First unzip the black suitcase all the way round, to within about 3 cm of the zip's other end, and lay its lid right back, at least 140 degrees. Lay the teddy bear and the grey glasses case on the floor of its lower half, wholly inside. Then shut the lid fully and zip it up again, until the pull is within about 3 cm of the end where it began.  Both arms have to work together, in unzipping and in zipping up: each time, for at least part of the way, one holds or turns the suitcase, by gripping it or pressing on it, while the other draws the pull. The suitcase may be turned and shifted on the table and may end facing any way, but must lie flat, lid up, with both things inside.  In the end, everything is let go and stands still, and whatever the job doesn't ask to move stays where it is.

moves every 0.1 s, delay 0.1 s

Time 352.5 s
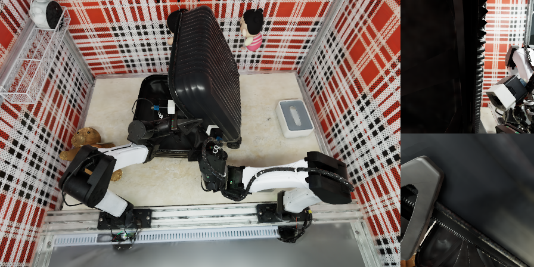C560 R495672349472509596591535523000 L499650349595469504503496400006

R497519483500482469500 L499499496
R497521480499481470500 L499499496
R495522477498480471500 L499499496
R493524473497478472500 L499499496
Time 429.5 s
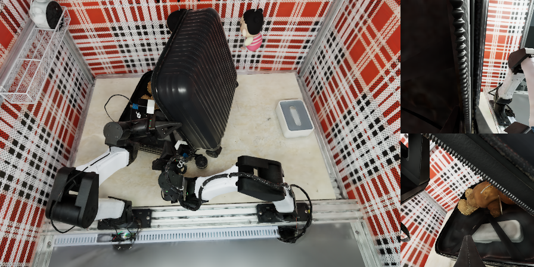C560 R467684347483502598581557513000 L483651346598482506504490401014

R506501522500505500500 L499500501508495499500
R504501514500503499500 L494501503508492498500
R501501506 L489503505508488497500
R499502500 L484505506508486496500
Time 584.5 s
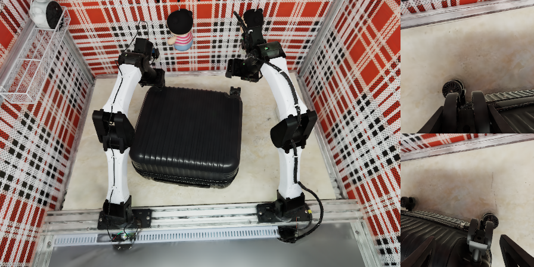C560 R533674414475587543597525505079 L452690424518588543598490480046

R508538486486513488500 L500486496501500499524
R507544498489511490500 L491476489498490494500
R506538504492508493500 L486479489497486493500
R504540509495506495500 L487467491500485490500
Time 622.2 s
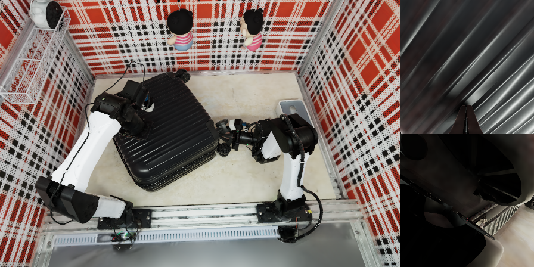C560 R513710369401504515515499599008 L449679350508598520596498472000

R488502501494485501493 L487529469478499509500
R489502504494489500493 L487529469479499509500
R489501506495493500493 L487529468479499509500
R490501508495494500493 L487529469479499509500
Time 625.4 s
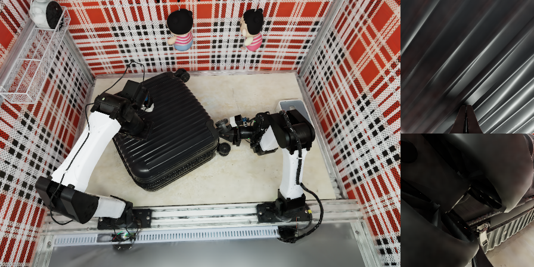C560 R512709370400502497497498600010 L449679350508598521596498472000

R500501500499501500506 L487529468478500509500
L487529468478500509500
L487529468479500509500
L487529468478500509500
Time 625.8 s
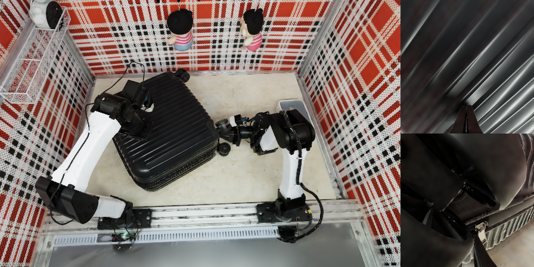C560 R512709370400502499498499600015 L449679350508598521596498472000

R500501498 L487529469478499509500
R504501498 L486530469478499509500
R507501498 L487529469478500509500
R512501498498502500500 L490522476484498506500
R515501497497504500500 L493515484489497504500
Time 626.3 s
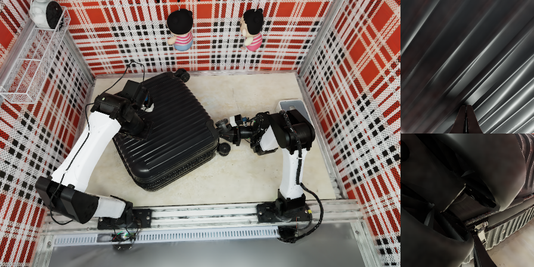C560 R513709370400502499499498600015 L449679350508598521596498472000

R517500498497506500500 L497509492493496501500
R516497498498507500500 L500502499498495499500
R523493499499509498506 L500490499498495499500
R532489500501512496506 L499478498498496500500
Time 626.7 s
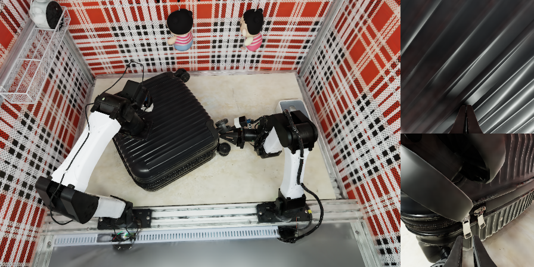C560 R518711369400503505505504600016 L449679350508597521597498474000

R537485506501514492508 L497465495504498498518
R536487509499515489505 L493461489508498496518
R527494507497511489500 L491470484507499497514
R526501496493510487505 L483471483508499497510
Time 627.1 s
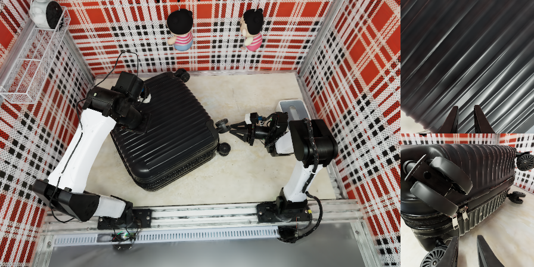C560 R529704373403508521521499598025 L449668352511595530597496476017

R525505489491509487505 L479474485509499498510
R525502484491508487500 L477477487508499498505
R517502486493505491500 L485485489505501499500
R509506489494502494500 L489487490504502500509
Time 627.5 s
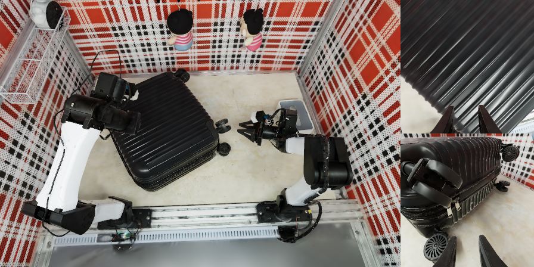C560 R537701372407520531531499595029 L443659350512590542598497479026

R503508492495500497500 L491491490503503500509
R502504495497499498500 L490491490503502500505
R501499497 L491490489503501500500
R501497499 L493491490503502500500
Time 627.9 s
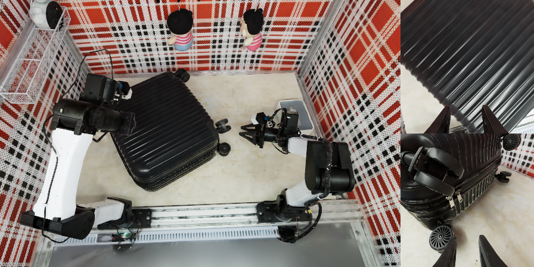C560 R538704370408526531532503595029 L440656349512588546598498478035

R501495500 L494492490502502499500
R500495500 L493494491502501499500
R500495500 L494493491502501499500
R500497500 L496494492
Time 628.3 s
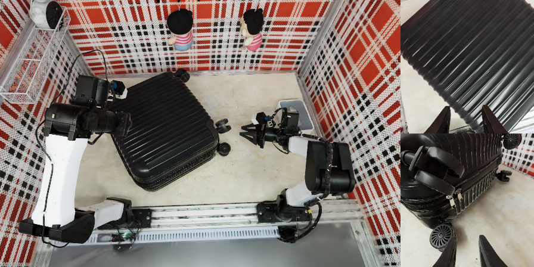C560 R539704370409527530532503595029 L438653347512586550598499478035

L498496493
L499499494
L500501494
L499501494
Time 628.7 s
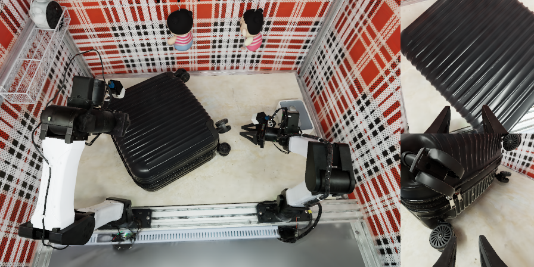C560 R539703370409527531532502595029 L438652347513585552597499478035

L499501494
L500500496
L500500497
hold
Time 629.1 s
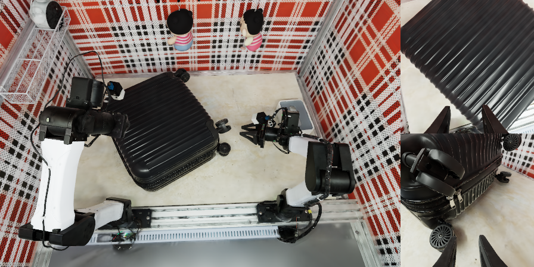C560 R539703370408526530532502595029 L437652346513585550597499477035

hold
hold
hold
hold
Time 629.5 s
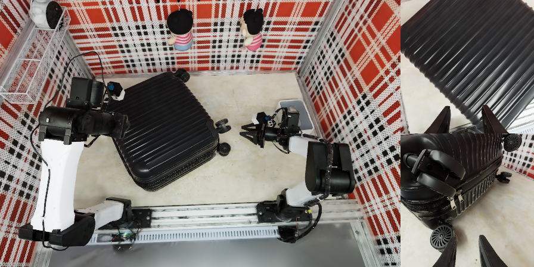C560 R539703370408526530532502595029 L438652345513585550597498477035

hold
hold
hold
hold
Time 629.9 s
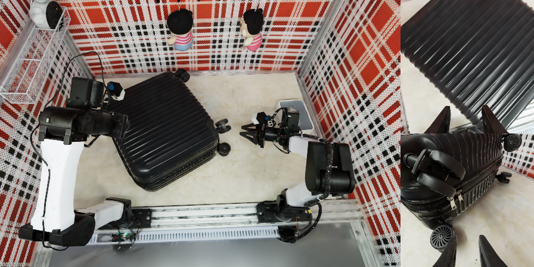C560 R539703370408526530532502595029 L438652345513585550597498477035

hold
hold
hold
hold
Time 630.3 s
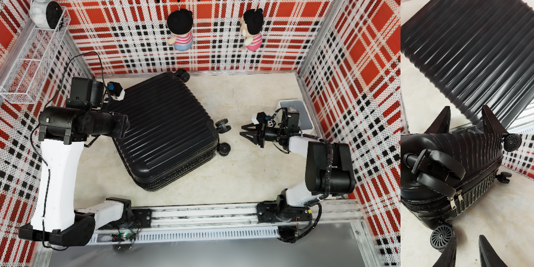C560 R539703370408526530532502595029 L438652345513585550597498477035

done
